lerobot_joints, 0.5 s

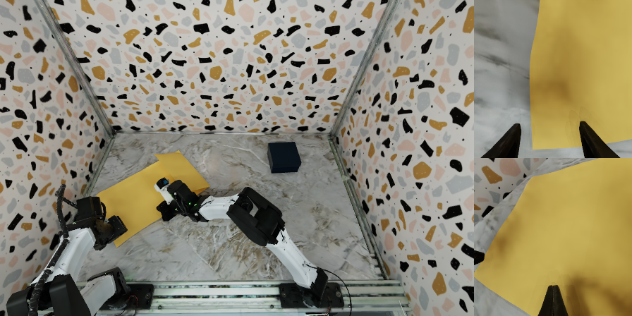R joints 57 135 89 13 -14 20, 301 236 33, 23 81 -54, 76 -49 -42, 0. L joints 20 58 26 -36 0 -20, 197 375 36, 35 11 -93, 62 -77 14, 60. Camera -145 -44 875, 64 -3 -77, -1 -100 2
{"right_j1.pos": 56.8, "right_j2.pos": 135.2, "right_j3.pos": 88.9, "right_j4.pos": 12.8, "right_j5.pos": -14.4, "right_j6.pos": 20.4, "right_grip.pos": 0, "left_j1.pos": 20.4, "left_j2.pos": 57.8, "left_j3.pos": 26.1, "left_j4.pos": -36.4, "left_j5.pos": 0.5, "left_j6.pos": -19.9, "left_grip.pos": 64}

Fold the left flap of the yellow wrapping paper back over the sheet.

{"right_j1.pos": 56.8, "right_j2.pos": 135.3, "right_j3.pos": 88.9, "right_j4.pos": 12.8, "right_j5.pos": -14.4, "right_j6.pos": 20.4, "right_grip.pos": 0, "left_j1.pos": 20.4, "left_j2.pos": 58.0, "left_j3.pos": 25.6, "left_j4.pos": -36.3, "left_j5.pos": 1.2, "left_j6.pos": -19.9, "left_grip.pos": 65}
